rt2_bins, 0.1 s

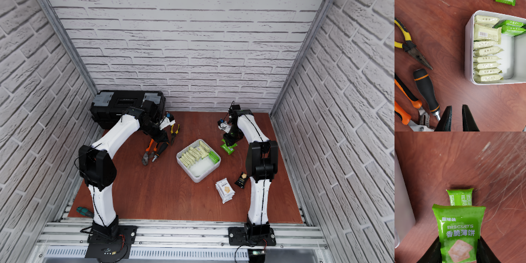R 444 -248 86, 9 5 -99, 60 -80 1, 36. L 408 104 156, 12 -43 -89, -74 -64 21, 16. Camera -114 -57 900, 61 0 -79, 1 -100 1

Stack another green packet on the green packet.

0 128 128 123 129 129 128 157 128 128 128 128 128 128 212
